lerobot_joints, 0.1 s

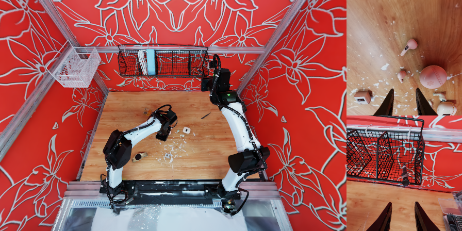R joints 14 109 115 -29 3 1, 545 -184 350, 90 16 -40, 18 -98 0, 35. L joints -39 119 93 -63 0 -110, 304 51 51, 2 -2 -100, 94 -33 2, 36. Camera -3 -15 850, 51 1 -86, 4 -100 1
{"right_j1.pos": 13.6, "right_j2.pos": 108.6, "right_j3.pos": 114.6, "right_j4.pos": -29.0, "right_j5.pos": 3.5, "right_j6.pos": 0.9, "right_grip.pos": 37, "left_j1.pos": -38.7, "left_j2.pos": 118.6, "left_j3.pos": 93.0, "left_j4.pos": -63.3, "left_j5.pos": 0.1, "left_j6.pos": -110.1, "left_grip.pos": 38}

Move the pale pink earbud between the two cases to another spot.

{"right_j1.pos": 13.6, "right_j2.pos": 108.6, "right_j3.pos": 114.6, "right_j4.pos": -29.0, "right_j5.pos": 3.5, "right_j6.pos": 0.9, "right_grip.pos": 37, "left_j1.pos": -38.6, "left_j2.pos": 120.8, "left_j3.pos": 90.6, "left_j4.pos": -60.8, "left_j5.pos": -0.2, "left_j6.pos": -110.5, "left_grip.pos": 38}
